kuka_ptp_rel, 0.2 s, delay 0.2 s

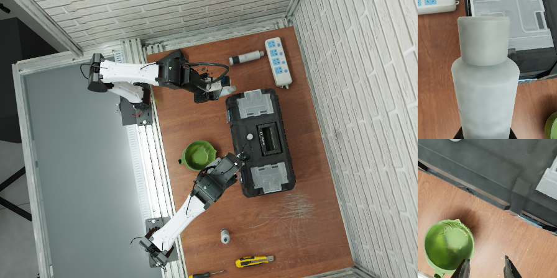R joints 41 105 111 -74 2 12, 322 -34 234, 30 23 -92, 49 -87 -6, 33. L joints -9 69 67 -51 1 -6, 313 251 216, 57 -11 -81, -7 -99 8, 31. Camera 260 -65 1332, 1 13 -99, 99 -12 -1

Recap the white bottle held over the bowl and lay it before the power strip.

R: PTP_REL {A1 0.09, A2 1.35, A3 1.33, A4 0.42, A5 0.03, A6 -0.44}
R: GRIP(33.3)
L: PTP_REL {A1 2.12, A2 4.17, A3 3.59, A4 -2.16, A5 -0.10, A6 1.30}
L: GRIP(0.0)
